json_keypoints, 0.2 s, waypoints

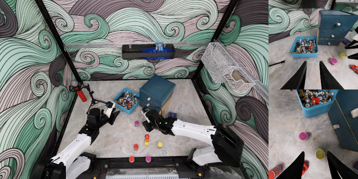R 248 -48 87, 51 34 -79, 56 -83 1, 57. L 295 158 163, 73 -59 -35, -63 -78 1, 32. Camera -130 38 871, 65 0 -76, -2 -100 -1
{"right": {"points": [185.9, -88.3, 181.4, 226.1, -16.0, 86.3, 269.1, -80.2, 87.1]}, "left": {"points": [208.1, 229.3, 204.2, 279.0, 138.0, 162.8, 311.9, 178.9, 162.2]}}

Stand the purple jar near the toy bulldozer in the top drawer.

{"right": {"points": [189.2, -69.4, 185.5, 220.3, 0.5, 85.6, 265.6, -60.2, 85.9]}, "left": {"points": [209.6, 227.2, 210.9, 278.1, 133.8, 170.2, 311.9, 173.0, 170.1]}}
